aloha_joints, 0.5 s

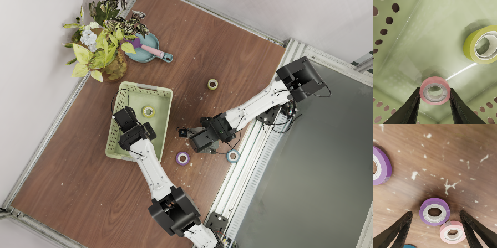R joints 57 101 60 -40 6 33, 195 -40 19, 17 7 -98, 40 -92 1, 86. L joints -30 130 105 -56 -1 2, 418 71 31, 15 -7 -99, -53 -85 -2, 51. Camera 213 79 942, 8 -14 -99, -89 -45 0
[-0.527, 2.271, 1.837, -0.973, -0.009, 0.036, 0.53, 0.989, 1.758, 1.043, -0.705, 0.109, 0.571, 0.88]

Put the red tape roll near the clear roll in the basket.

[-0.521, 2.285, 1.834, -0.938, 0.009, 0.048, 0.12, 0.993, 1.770, 1.033, -0.681, 0.110, 0.586, 0.88]
